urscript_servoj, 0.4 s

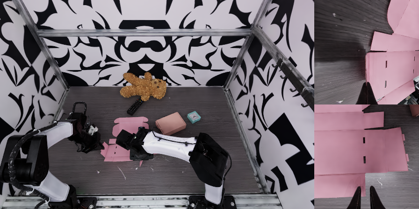R joints 62 106 79 -55 13 60, 205 4 91, 25 0 -97, 3 -100 1, 15. L joints -1 93 50 -44 30 -17, 261 219 51, 2 -50 -87, 28 -83 48, 1. Camera -120 -52 878, 63 -2 -78, -1 -100 1
servoj([1.0889, 1.8450, 1.3732, -0.9685, 0.2281, 1.0390]) # right
rq_move(215) # right
servoj([-0.0174, 1.6154, 0.8720, -0.7710, 0.5217, -0.2986]) # left
rq_move(253) # left

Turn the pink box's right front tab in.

servoj([1.3725, 1.8464, 1.2773, -0.8675, 0.4984, 1.2862]) # right
rq_move(255) # right
servoj([-0.0245, 1.6146, 0.8682, -0.7715, 0.5178, -0.3093]) # left
rq_move(255) # left
